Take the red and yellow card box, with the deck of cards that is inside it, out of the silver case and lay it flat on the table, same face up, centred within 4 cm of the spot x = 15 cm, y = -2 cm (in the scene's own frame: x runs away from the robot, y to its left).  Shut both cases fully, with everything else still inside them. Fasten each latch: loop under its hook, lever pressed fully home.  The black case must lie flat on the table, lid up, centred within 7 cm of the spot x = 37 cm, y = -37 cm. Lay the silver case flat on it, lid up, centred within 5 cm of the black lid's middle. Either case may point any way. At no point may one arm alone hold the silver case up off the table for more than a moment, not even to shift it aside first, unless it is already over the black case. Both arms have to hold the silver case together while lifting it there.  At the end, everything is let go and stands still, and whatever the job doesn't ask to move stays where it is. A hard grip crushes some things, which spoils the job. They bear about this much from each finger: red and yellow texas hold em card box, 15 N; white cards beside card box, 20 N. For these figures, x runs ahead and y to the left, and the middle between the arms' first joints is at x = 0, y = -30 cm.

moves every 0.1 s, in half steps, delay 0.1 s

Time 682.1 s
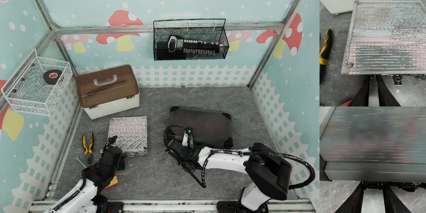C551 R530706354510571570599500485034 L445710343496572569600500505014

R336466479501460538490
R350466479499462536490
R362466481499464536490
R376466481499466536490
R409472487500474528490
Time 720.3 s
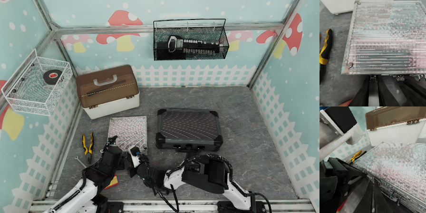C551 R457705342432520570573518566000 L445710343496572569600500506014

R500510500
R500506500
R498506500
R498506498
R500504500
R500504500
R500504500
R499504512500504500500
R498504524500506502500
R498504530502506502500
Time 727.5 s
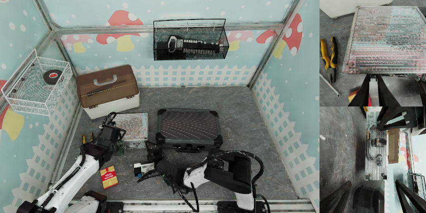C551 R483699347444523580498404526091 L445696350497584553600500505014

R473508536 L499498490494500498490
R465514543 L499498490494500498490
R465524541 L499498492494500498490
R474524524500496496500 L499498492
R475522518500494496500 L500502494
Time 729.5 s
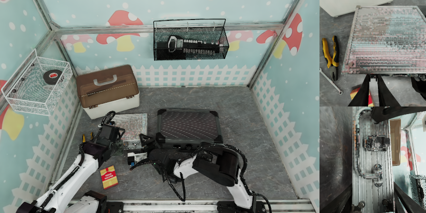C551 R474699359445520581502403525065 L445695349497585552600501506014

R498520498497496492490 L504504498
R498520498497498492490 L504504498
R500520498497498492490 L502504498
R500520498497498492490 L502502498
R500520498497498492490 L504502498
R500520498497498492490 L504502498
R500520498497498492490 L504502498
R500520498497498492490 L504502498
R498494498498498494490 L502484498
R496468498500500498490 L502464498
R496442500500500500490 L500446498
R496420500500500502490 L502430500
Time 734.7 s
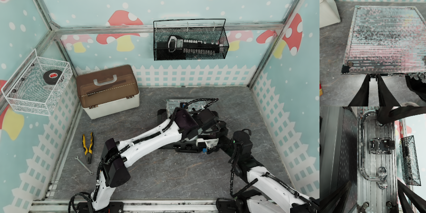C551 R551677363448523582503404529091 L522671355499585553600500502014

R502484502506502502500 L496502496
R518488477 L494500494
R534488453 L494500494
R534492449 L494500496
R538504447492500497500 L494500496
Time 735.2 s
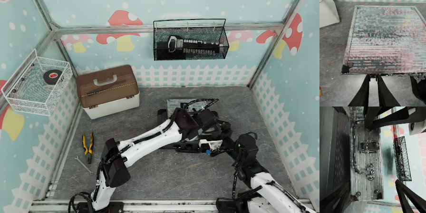C551 R554671359448516584506403522091 L523671355499585553600500501014

R542504445490498497500 L492500497
R534506453492498497500 L490500497
R538508453490494495500 L491518491508500503490
R545514456483490493500 L491536483518500503490
R541514465484492495500 L491536485520498502490
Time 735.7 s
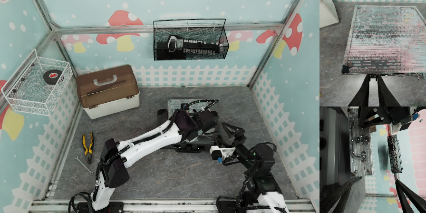C551 R564667350452513587508402519092 L523673355500584555600500500014

R510500469490486497500 L497538488524498500490
R478502478494480496500 L499540492528498498490
R481502485496486496500 L495542492530498500490
R489496491498492496500 L498536498530498500490
R494494494 L498526502528498500490
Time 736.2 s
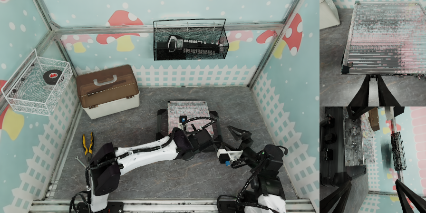C551 R569668347450517585507403524092 L521682351500574567600500499014

R496494494 L496522504524498500490
R496494496 L496514506518498501490
L499512510514496503490
L499512512510494503522
L499512512508494501522
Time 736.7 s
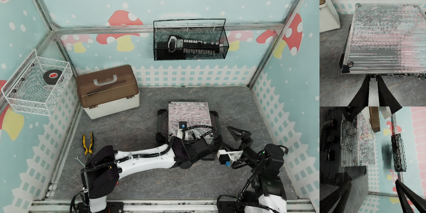C551 R568668346448519584506403525092 L521684349503568573600499497016

L495514510506494504517
L487516513505492508500
L485516513505492510500
L487514511505494510500
L489494491503496510500
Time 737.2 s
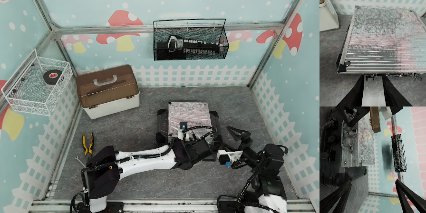C551 R568668346448519583505403525092 L522685349503567574600497498035

L490474475502498506500
L491458467
L498458472
L498452478
L495452482
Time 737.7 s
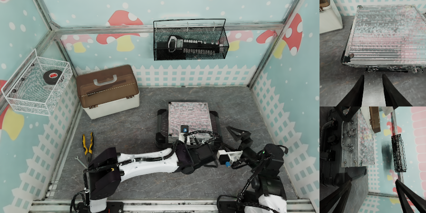C551 R568668346448519583505403525092 L522684345500566575600502499035

L495448482
L496450480
L495452482
L495452484
L495450486
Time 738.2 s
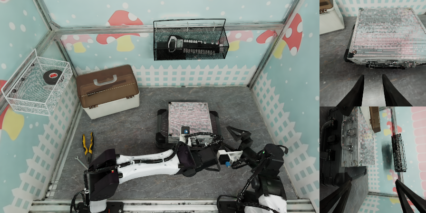C551 R568668346448519584505403525092 L522681342499566575600502500035

L495450486502500494500
L495452488502500494500
L495456492502500494500
L496460496504500494500
L496462498504500494500
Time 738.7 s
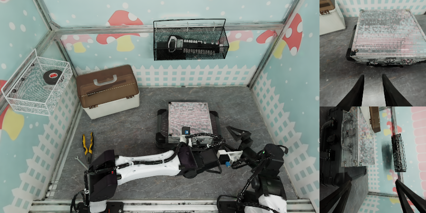C551 R568668346448519584505403525092 L522679341498566575600503500035

L496462498504500494500
L498462496502500494500
L498466498502500494500
L500478498
L498494500
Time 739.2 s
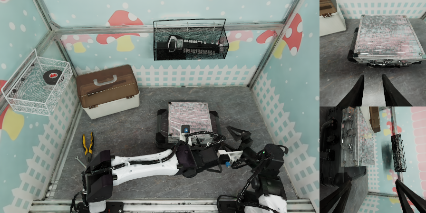C551 R568668346448519584505403525092 L521675340500566576600500500035

L500504500
L502506500
L502504500
L502504500
L502504500
L502504500
L502504500
L502504500
L502504500
L502504500
L502504500
L502506500
L502506500
L500506500
L500506500
L500506500
L500506500
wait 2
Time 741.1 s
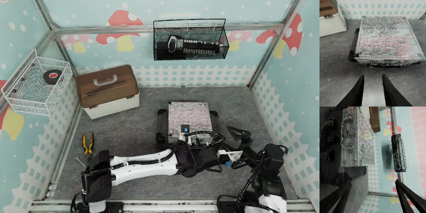C551 R568668346448519584505403525092 L521674340500565576600500500035

hold
hold
hold
hold
hold
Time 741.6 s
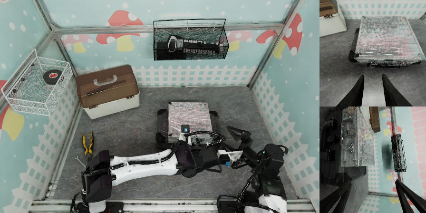C551 R568668346448519584505403525092 L521674340500566576600500500035

hold
hold
hold
hold
hold
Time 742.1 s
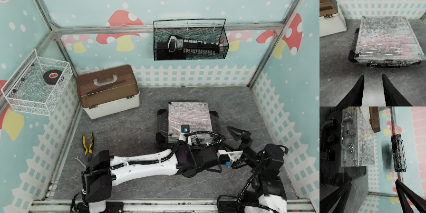C551 R568668346448519584505403525092 L521674340500566576600500500035

hold
hold
hold
hold
hold
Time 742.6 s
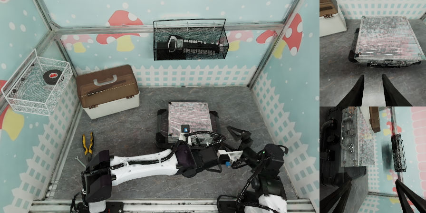C551 R568668346448519584505403525092 L521674340500566576600500500035

done
